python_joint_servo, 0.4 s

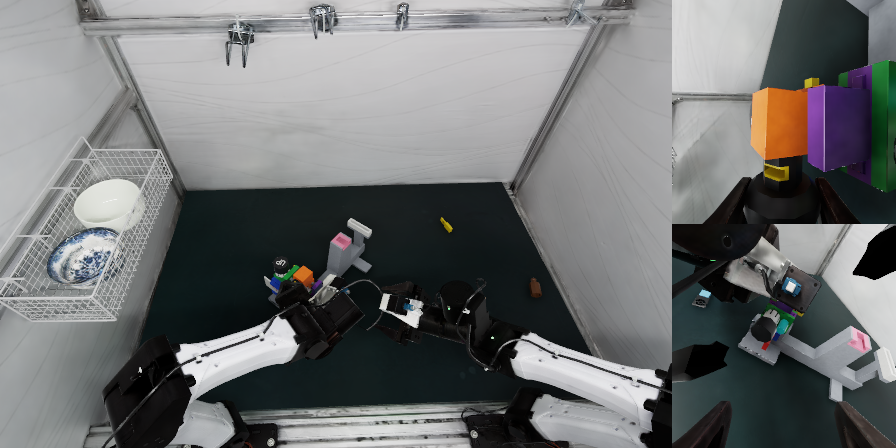R joints 44 61 27 12 -15 -29, 220 -30 169, 46 80 -37, 87 -33 37, 75. L joints -56 78 47 -39 -64 13, 270 176 160, 83 38 -42, -31 -32 -90, 48. Camera -129 82 875, 64 -2 -77, -4 -100 -1
right.servo_j([0.767, 1.065, 0.476, 0.210, -0.255, -0.502])
right.gripper.move(0.075)
left.servo_j([-0.985, 1.367, 0.828, -0.678, -1.117, 0.220])
left.gripper.move(0.048)

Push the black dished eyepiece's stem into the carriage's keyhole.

left.servo_j([-0.981, 1.368, 0.829, -0.679, -1.117, 0.213])
left.gripper.move(0.077)
